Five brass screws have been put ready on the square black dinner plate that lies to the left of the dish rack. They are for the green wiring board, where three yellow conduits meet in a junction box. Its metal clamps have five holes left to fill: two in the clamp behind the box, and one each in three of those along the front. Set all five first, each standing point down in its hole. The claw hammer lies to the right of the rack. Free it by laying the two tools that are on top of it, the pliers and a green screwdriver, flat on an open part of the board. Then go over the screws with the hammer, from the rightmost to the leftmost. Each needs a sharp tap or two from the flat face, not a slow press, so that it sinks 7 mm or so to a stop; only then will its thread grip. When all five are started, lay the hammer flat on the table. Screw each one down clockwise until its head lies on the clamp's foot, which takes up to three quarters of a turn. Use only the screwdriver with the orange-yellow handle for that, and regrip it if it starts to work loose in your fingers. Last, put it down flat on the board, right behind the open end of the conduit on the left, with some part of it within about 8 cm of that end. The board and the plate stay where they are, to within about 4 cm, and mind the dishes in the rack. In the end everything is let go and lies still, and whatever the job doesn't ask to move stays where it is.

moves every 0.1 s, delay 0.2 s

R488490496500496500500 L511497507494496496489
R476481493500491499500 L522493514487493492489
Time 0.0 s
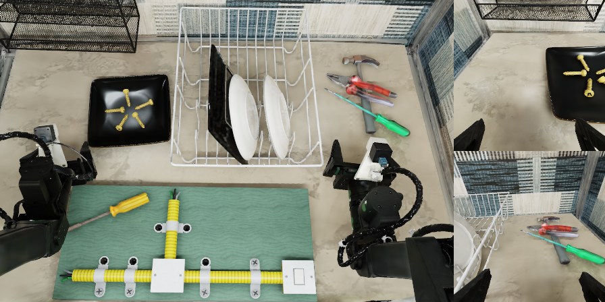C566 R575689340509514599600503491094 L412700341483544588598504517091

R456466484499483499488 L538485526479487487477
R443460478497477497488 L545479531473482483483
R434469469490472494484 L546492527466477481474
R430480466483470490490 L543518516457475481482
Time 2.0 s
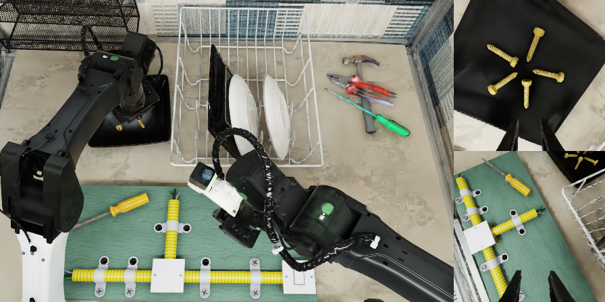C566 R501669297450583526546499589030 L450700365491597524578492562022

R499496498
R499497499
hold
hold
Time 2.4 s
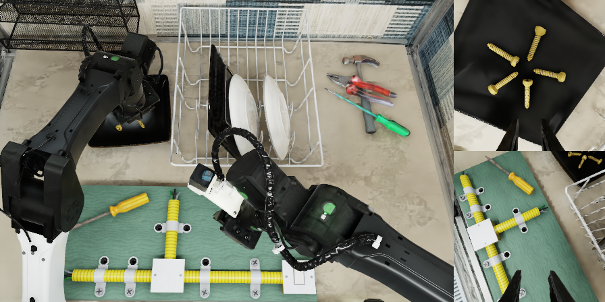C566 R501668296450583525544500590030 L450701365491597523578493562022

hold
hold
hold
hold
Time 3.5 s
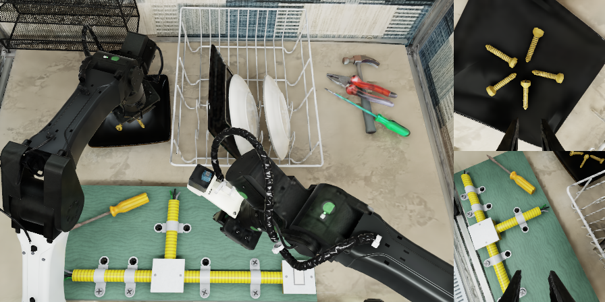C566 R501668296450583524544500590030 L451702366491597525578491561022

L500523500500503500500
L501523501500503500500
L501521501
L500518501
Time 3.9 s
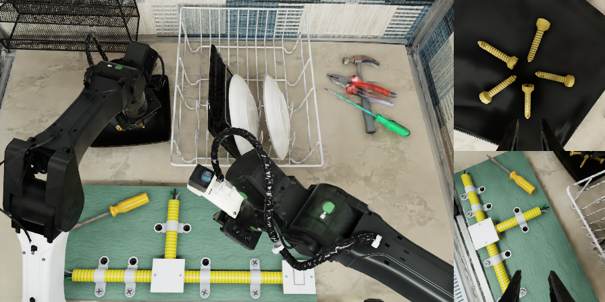C566 R501668296450583524544500590030 L451708365491597524579492560022

L500516501
L500515501
L499512499
L499510497
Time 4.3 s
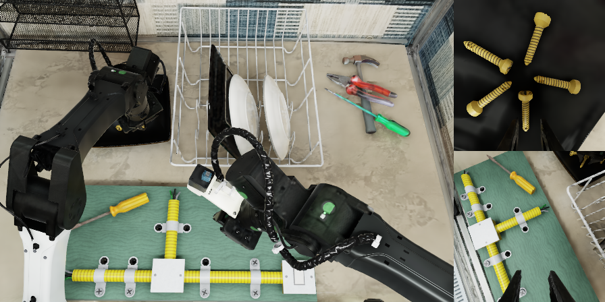C566 R501668296450583524544500590030 L451712366492596525580491560022

L498507496
L499506496
L498506496
L498506495
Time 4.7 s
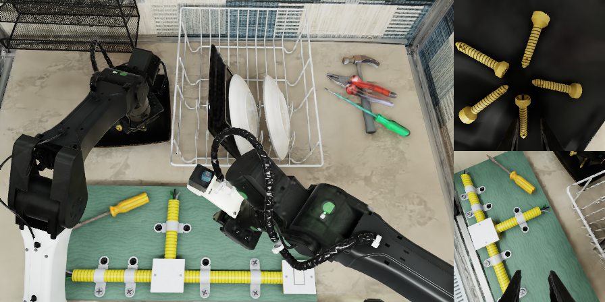C566 R501668296450583524544500590030 L451713367492596526580491559022

L498505496
L499503497
hold
hold
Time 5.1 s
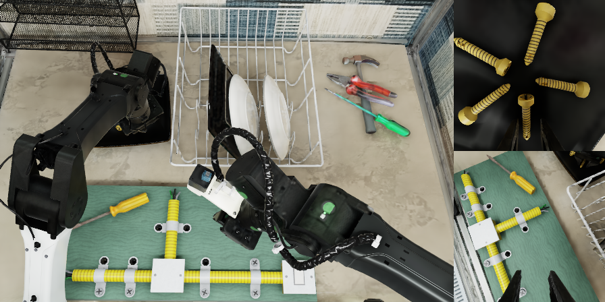C566 R501668296450583524544500590030 L451715366492597524580492559022

hold
L500500500500500500478
L500500500500500500478
L500500500500500500492
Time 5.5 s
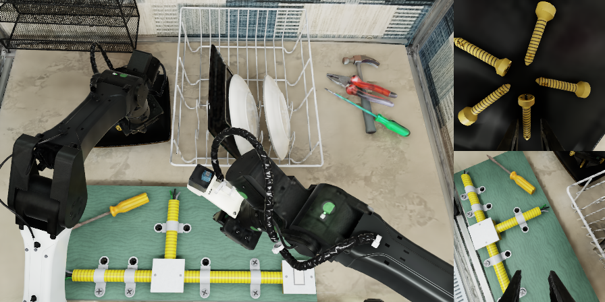C566 R501668296450583524544500590030 L451715366492597524580492559007

L500500499500500500493
L500500499500500500493
L500500499500500500493
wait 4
R487498508497495503500 L499495499
R474495516494490507500 L499490500
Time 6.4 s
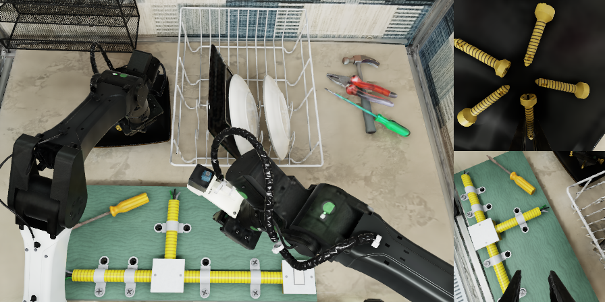C566 R500668296450583524543500590030 L451715366492597525580492559007

R452491528488480512500 L499484498
R439489534484473516500 L500477498
R453491519487476513500 L499462486502502501494
R476497498491482509500 L499448476506504503494
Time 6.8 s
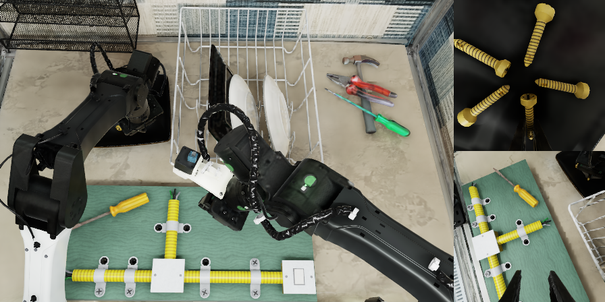C566 R488666307441580512534511594030 L451715366492597524580492559007

R497498481494488504500 L497442466518512508494
R501495482496492503500 L496439466530519513494
R503497486496495501500 L499443469540525517494
R503497488497496500500 L502445481546527518494
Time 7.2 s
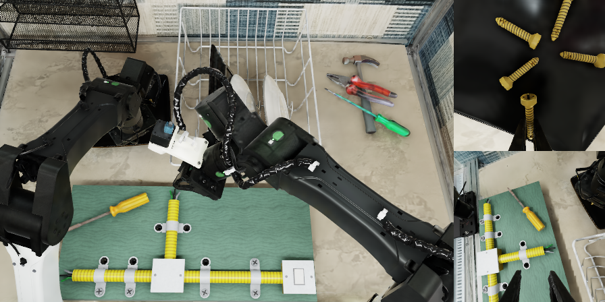C566 R481666310435576501522518596030 L447707349488596526586497552007

R503498491497497500500 L503445489550527518494
R503497494 L504442492551527517494
R502496496 L510435486552527517494
R501496499 L515428479553527516494
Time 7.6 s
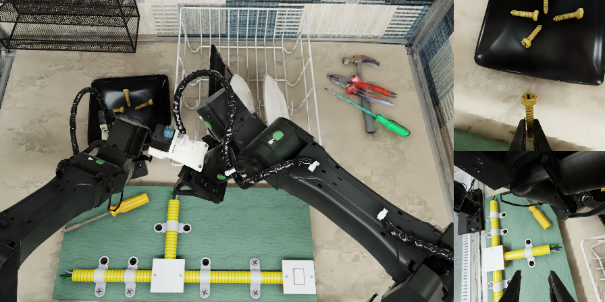C566 R482666307435576496519521596030 L445703332487580559598501521007

R476497509497495504500 L522423470553526516494
R451499518494490507500 L525420464552525514494
R439505519493489507500 L524424467547520512494
R443519511492490503500 L519430470541516509494
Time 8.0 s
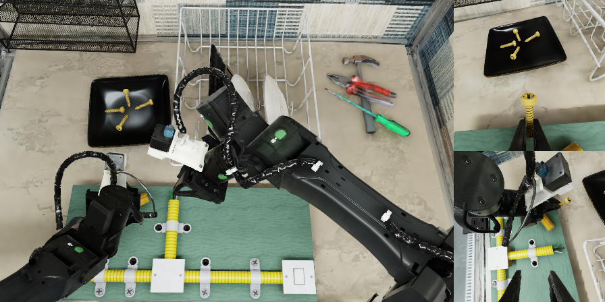C566 R477661310431572494514522597030 L450693317502548588598518488007

R466523497492493499500 L510444486529507504494
R483514495495496499500 L503456497520501499494
R494509496496499499500 L500465505513497496494
R496508500 L500472505509497495494
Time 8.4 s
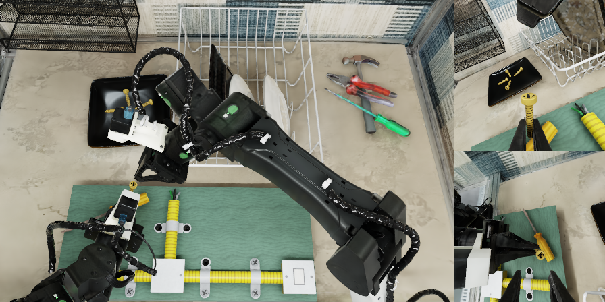C566 R463664312429569484505527596030 L455681308515522596592533478007

R496508500 L501476504507498495494
R496509501 L502477503507498494494
R497508501 L502479503506499494494
R497509501 L502482503505499494494
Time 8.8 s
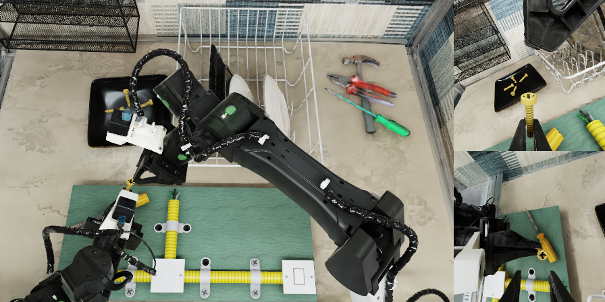C566 R463664312429569483504528596030 L454680309514519597592534480007

R497508501 L503486502503500495494
R498505500 L503490502502500497494
L503493501
L502496501
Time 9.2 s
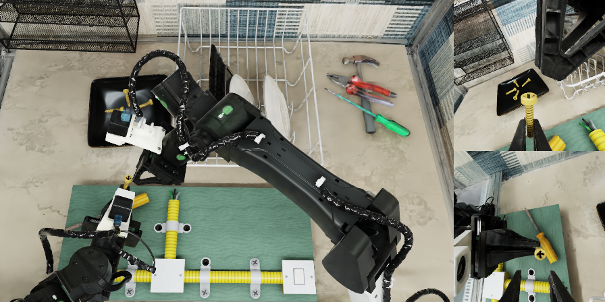C566 R463666312430569482505530595030 L454677310513515598593532483007

hold
hold
hold
L501502499
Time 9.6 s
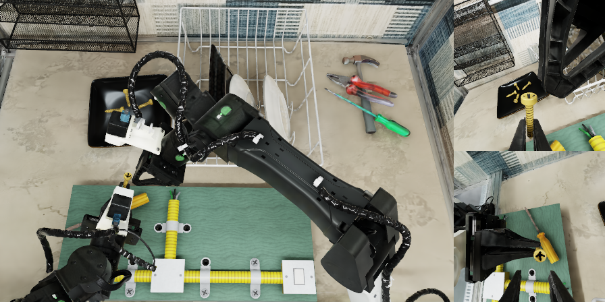C566 R462666312430569482505530595030 L455675310513514598594530483007

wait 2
L501502500
L500502500
R495501502
R490504504501499500500
R487507504
R487514502 L500502500
R490519500
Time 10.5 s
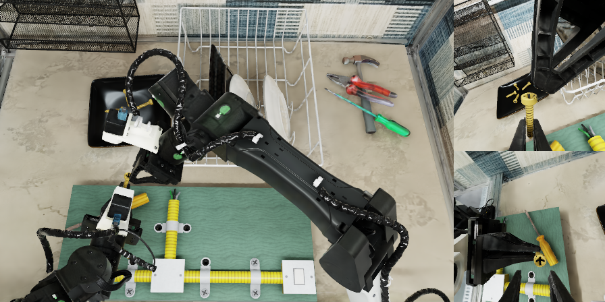C566 R460664313429568483504528596030 L455675310513514598594530483007

R491517500
R493513502
R496511504
R499511505
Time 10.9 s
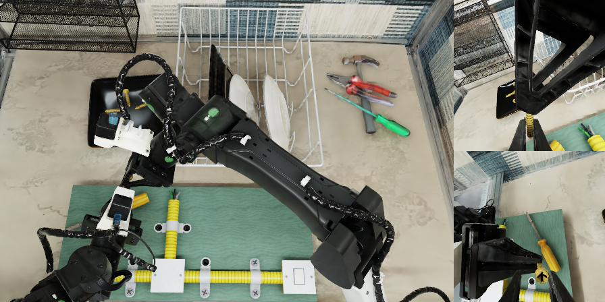C566 R457667311430568481503529596030 L455675310514514598594531483007

R500512505
R500512504
R500512504500502498500
R501511504500502497500
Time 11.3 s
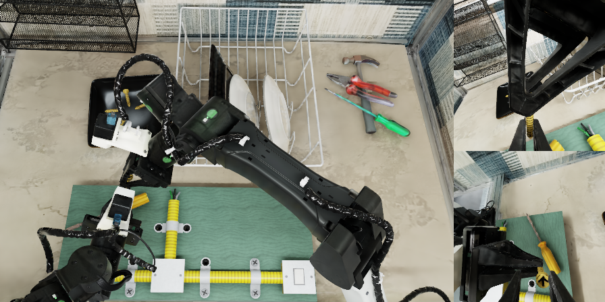C566 R457667311429568481503529596030 L455675310514514598594531483007

R501510503
R501507502
R501503501
hold
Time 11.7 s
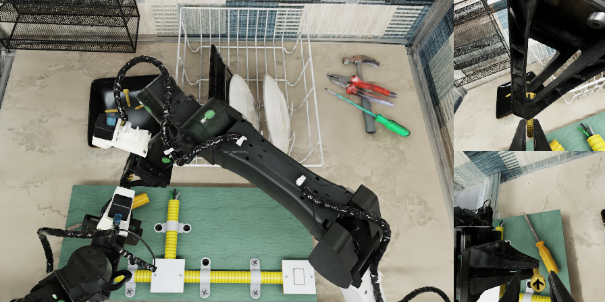C566 R456670313430570482505529596030 L455675310514514598594531483007

hold
hold
hold
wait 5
R500499499500500501471
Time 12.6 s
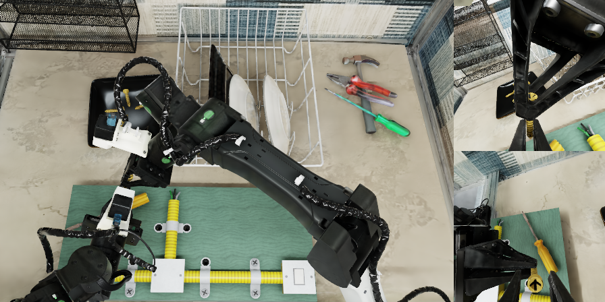C566 R457670313431570483505529596030 L455675310514514598594531483007

R500499500500500501471
R500499500500500501487
R500499500500500501487
R500499500500500501487
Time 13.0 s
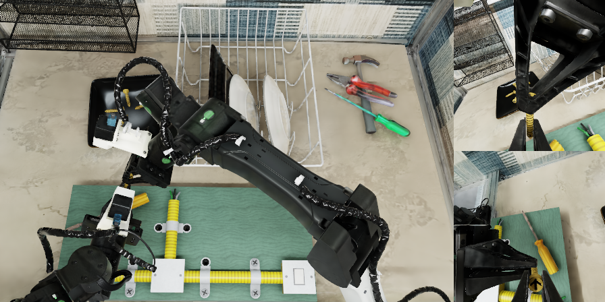C566 R457670312431570482505529595014 L455675310514515598594530482007

hold
R500498500
R500497500
R500497500
R500497500
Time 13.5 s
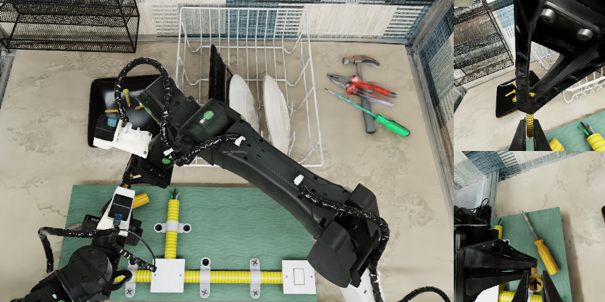C566 R457671313431570482505529595014 L455676310513515598594531483007

R500497500
R500497500
R500497500
R500497500
R500497500
R500497500
R500497499
R501497500
R501498500 L501499500500500500516
R500498500 L501499500500500500516
L500500500500500500513
R500497500
R500497500 L500502500
R500497500 L500503500
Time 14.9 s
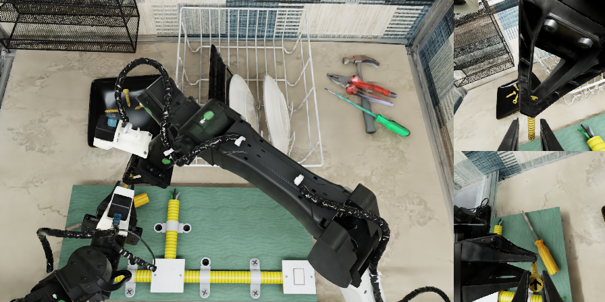C566 R457671312431570482505530595014 L455675310513514598594530483021

R500497500 L500503500
R500498500 L500502500
R500498500 L495509491
R500498500 L490517483
R515503497506499495490 L484527505491507504500
R529508494510498490490 L478535531483513508500
R547519478515498486490 L478539559476521511500
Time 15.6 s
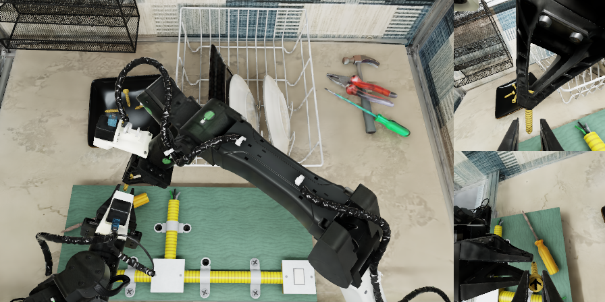C566 R457670313430570486505525597014 L453676309519514597593528478021

R565530454512497480490 L480549569470525516500
R578540422503496476490 L477557574467524518500
R576542392493491476490 L462555580468516520500
R555535415504492484490 L499538569471531512500
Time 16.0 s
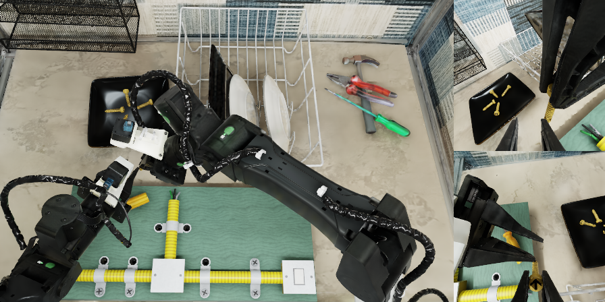C566 R473677309439579501511507599014 L445687331531542586585528456022

R551540441510497486490 L519522566475539507500
R536545467510501489490 L518529562472537507500
R522545485509503492490 L514541554467534508500
R506531501506504496490 L511543537467529508500
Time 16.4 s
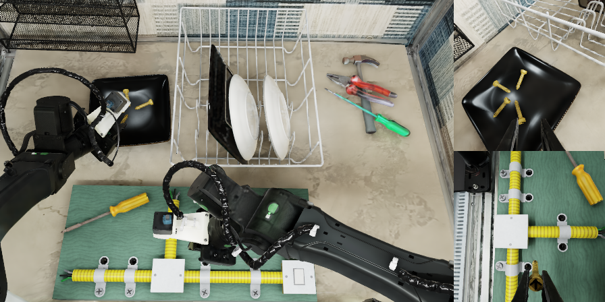C566 R493687280451587498501502600014 L444696367546567558563522426022

R500519507505504497490 L510540521468526507500
R497508508504503498490 L506530493473518504500
R497507506503502498490 L504520476479511501500
R499508504501502498490 L504515464482506499500
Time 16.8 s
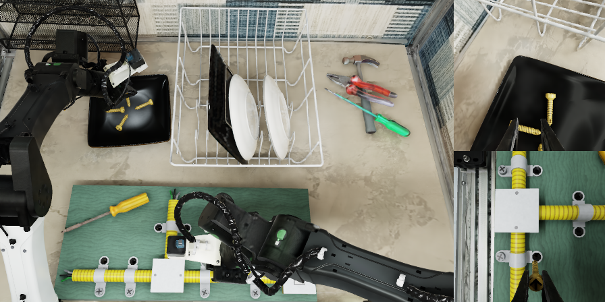C566 R494691280452588503503498600014 L446705384549580534544511411022

R499508503501502497490 L504508473488504498500
R500509502500501497490 L504504482492503497500
R501509501500501497490 L504503486494502497500
R501507501 L504502490495502497500
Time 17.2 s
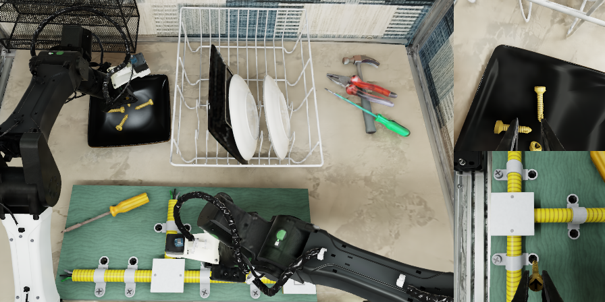C566 R493691280452588504504497600014 L446707379549583525541503409022

R501504500 L502501493497501498500
R501502500 L501501496
R501502499
R501502499
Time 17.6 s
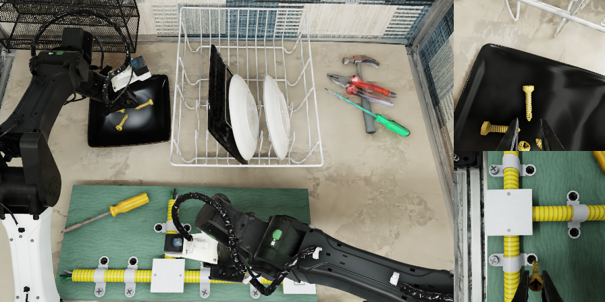C566 R493693281454588505504497600014 L447707376552583521540499408022

hold
hold
hold
hold
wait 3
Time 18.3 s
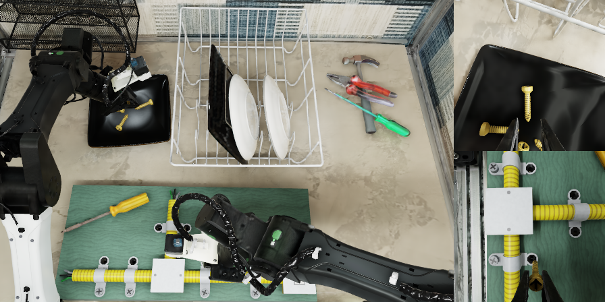C566 R494693281454589505504497600014 L447707376552583521540498408022

hold
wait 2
R500503500499500499490 L500509502
R500507500499500498490 L501518503500499500500
R500510499498500497490 L503521504
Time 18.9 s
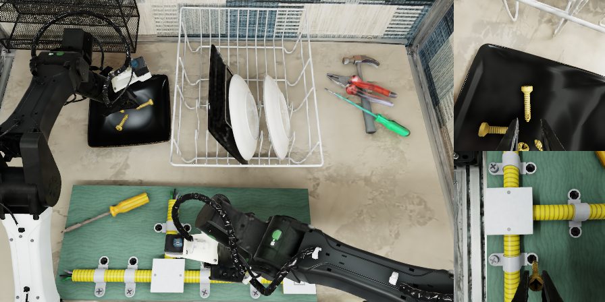C566 R494694281455589504504497600014 L447708376552583522540499408022

R500510499498500497490 L505521505
R500510499498500497490 L507519506
R501510499498500497490 L509520505
R501511499498500497490 L507517502
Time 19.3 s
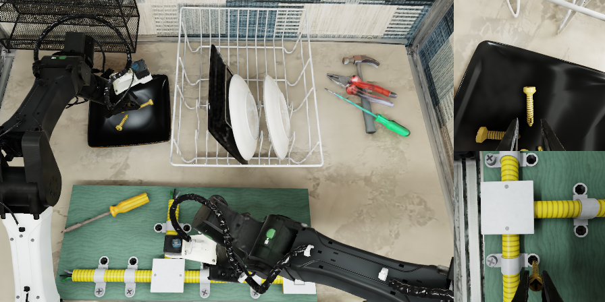C566 R494697281458591503504499600014 L447711377552582523540500408022

R502511499498500496490 L505514501
R503513499498500495490 L505510500
R504515500498500494490 L505510499
R505510500499500495490 L505510499
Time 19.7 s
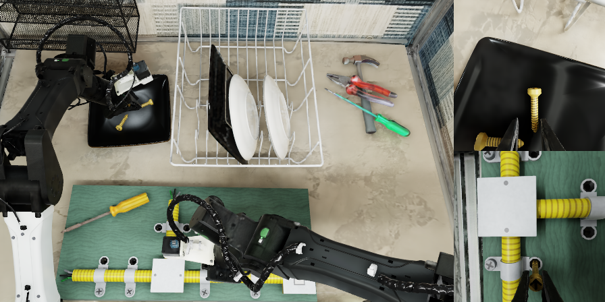C566 R493700280459591500504501600014 L447713378552582524541500409022

R505505499499500496490 L505510498
R506502499 L505509498
R506501499 L503506499
R506501499 L501503500
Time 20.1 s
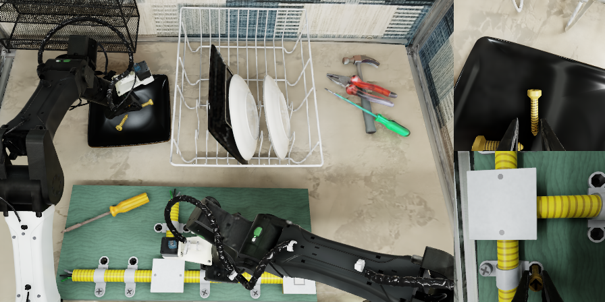C566 R493702280461592500504502600014 L448715378552582522541499409022

R506501499
R505501499 L498499501
R505501499 L498500501
R505501500 L498500501
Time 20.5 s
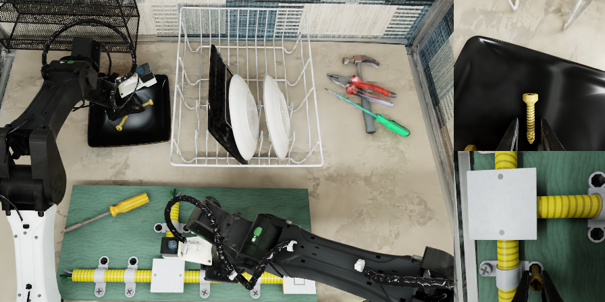C566 R493702280461592500504502600014 L449715378552583522541498409022

R505501500 L498500501
R504500500 L498500501
R504501500 L498500501
R503501500 L498500501
R503501500 L498500501
R503501500
R503502499
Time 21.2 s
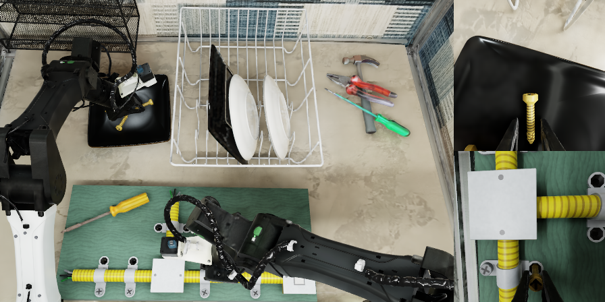C566 R493702280461592499504502600014 L449715378552583522541498409022

R503502499
R503502499
R503502499
R502502499
R502502499500500499514 L499499501500499501477
R502502499500500499507 L500500501500499501477
R502502499500500500506 L501500498499500500492
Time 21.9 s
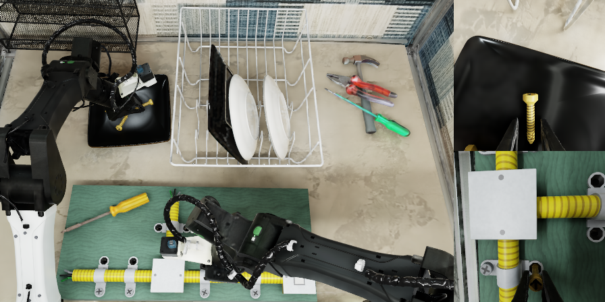C566 R493702280462592499504502600015 L449715379551583523541500409008

R492497502501500505500 L501500497499500499493
R488495504502500507500 L501500497499500499493
R487495503502499507500 L500500497499500499493
R488495503501500506500 L501500497
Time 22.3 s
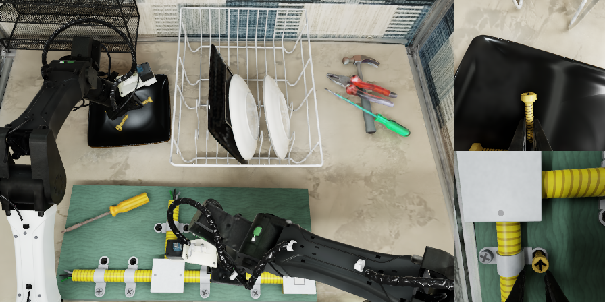C566 R497704279468595499504503600021 L448715379551583523542500409007

R489494503501500506500 L501500497
R492495502500500504500 L501500497
R495497500 L501500497
R497498500 L501500497
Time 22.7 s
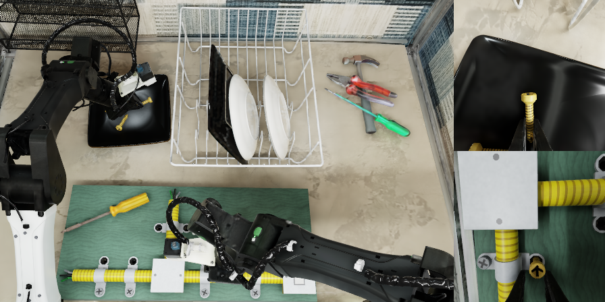C566 R495703280465593500504502600021 L448715379551583523542500409007

R499498500 L501500497
L501500498
L501500498
L501500498
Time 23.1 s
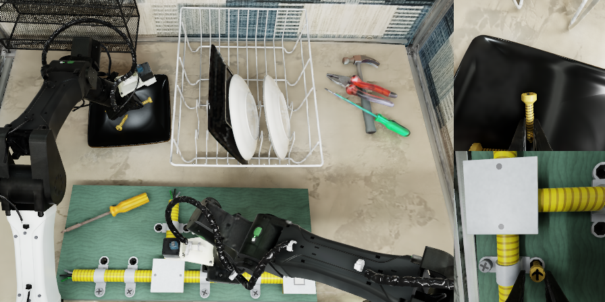C566 R494703280463593499504502600021 L448715379551583523542500409007

hold
R499485501 L501495499
R499472502 L501490500
R491454516497506505500 L500483499
R485443528494511510500 L500477498
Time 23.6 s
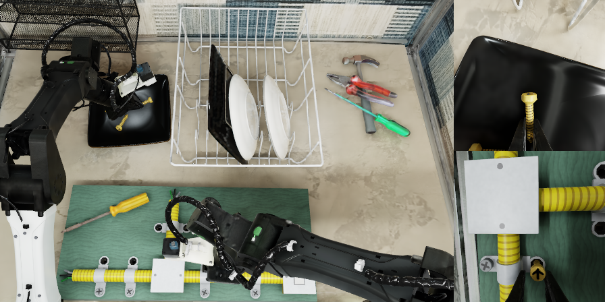C566 R493699280463593499504503600021 L449715378552583523542499409007

R482438541490517514500 L499461485502500497494
R480439545487520515500 L499445474506499494494
R477445544484521514507 L498435454514498482494
R475450542482520514507 L499426447524497470494
